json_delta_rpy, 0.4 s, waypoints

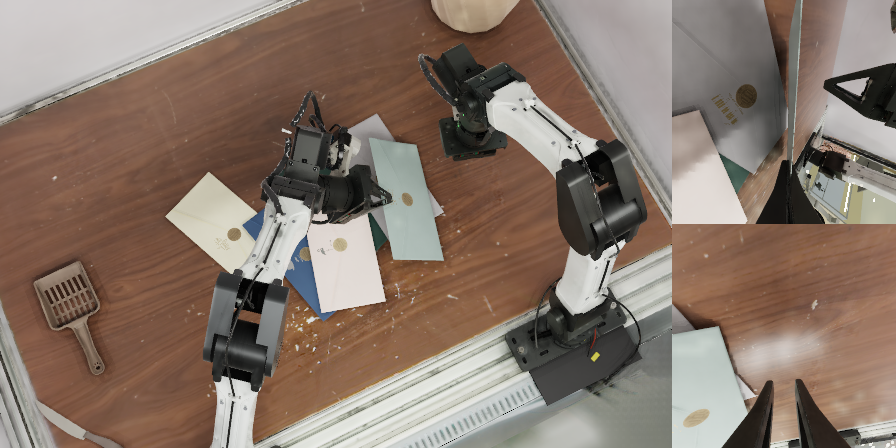R 337 -287 58, -1 -3 -100, -28 -96 3, 23. L 321 -121 65, -24 -78 -58, -12 -57 81, 2. Camera -50 149 1398, 26 -13 -96, -43 -90 0

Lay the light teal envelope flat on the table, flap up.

{"right": {"position": {"x": -9.7, "y": -10.5, "z": 20.5}, "rotation": {"roll": 0.2, "pitch": -1.0, "yaw": 1.3}, "grip": 0.26}, "left": {"position": {"x": -0.8, "y": -0.2, "z": 28.4}, "rotation": {"roll": -1.2, "pitch": -1.8, "yaw": -0.4}, "grip": 0.00}}
